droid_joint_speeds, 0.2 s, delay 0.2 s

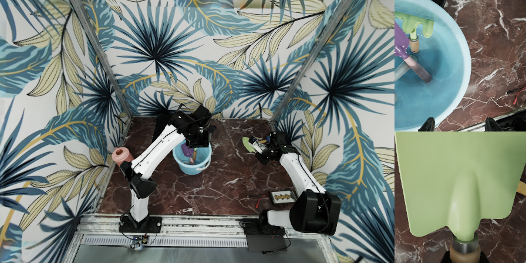R joints -6 79 61 -43 -7 -50, 335 -317 145, 46 8 -88, 65 -71 28, 22. L joints -43 110 130 -86 4 -39, 300 12 285, 23 -32 -92, -12 -95 30, 46. Camera -97 47 886, 62 -1 -78, 1 -100 3

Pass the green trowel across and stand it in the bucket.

[0.37, -0.46, -0.21, 0.01, -0.02, 0.37, 1.00, 0.01, 0.15, 0.16, 0.12, 0.41, 0.13, 0.50]
